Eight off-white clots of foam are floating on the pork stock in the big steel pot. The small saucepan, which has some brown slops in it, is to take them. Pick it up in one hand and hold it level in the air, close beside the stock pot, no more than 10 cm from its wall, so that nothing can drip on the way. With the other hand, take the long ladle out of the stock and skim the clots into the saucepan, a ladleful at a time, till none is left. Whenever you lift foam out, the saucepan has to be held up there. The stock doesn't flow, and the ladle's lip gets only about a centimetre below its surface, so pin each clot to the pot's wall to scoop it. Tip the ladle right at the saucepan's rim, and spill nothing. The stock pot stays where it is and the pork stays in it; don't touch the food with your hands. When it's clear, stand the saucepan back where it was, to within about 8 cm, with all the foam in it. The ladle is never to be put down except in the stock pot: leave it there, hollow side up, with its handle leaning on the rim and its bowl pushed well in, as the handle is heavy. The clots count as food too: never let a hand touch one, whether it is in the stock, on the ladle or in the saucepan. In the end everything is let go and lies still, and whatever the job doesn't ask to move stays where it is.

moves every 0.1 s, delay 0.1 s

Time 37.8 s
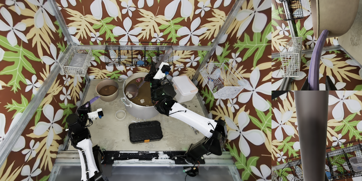C552 R523592375496464593594531516013 L418657352500513599491599487024

R534464516502487503490
R536457509505492506490
R524463498505495506490
R513469491504496506490
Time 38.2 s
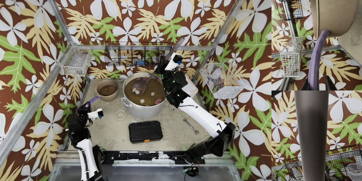C552 R535587384489466593593531522013 L418657352500513599491599487024

R505476488504496505490
R505479488503497505490
R507478488504498505490
R508477488504499505490
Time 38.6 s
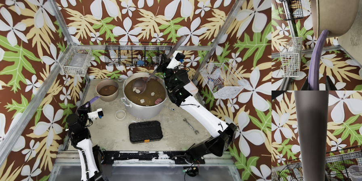C552 R536586385487466593592531524013 L418657352500513599491599487024

R508478488504500505490
R508481490504500504490
R505489493502500503490
R501498499
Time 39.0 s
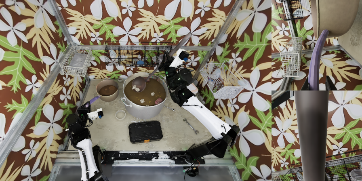C552 R538580382487462592590534527013 L418657352500513599491599487024

R498504503
R497507505
R497507505
R497506504
R497506504
R498506504
